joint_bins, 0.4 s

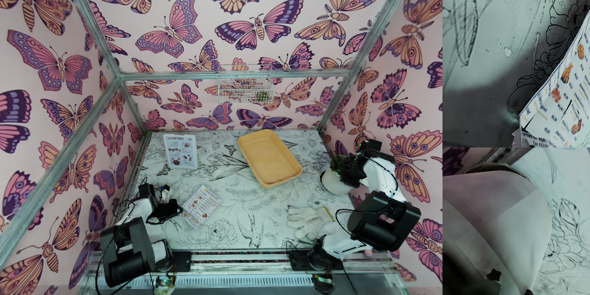R joints -31 89 75 -59 2 94, 288 -479 151, 23 -18 -96, -78 55 -29, 13. L joints 20 73 28 -40 36 5, 201 267 34, 27 -54 -79, 15 -79 59, 8. Camera -118 68 880, 64 1 -77, -1 -100 -1

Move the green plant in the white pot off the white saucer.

128 127 132 130 128 129 0 128 128 128 128 128 127 0
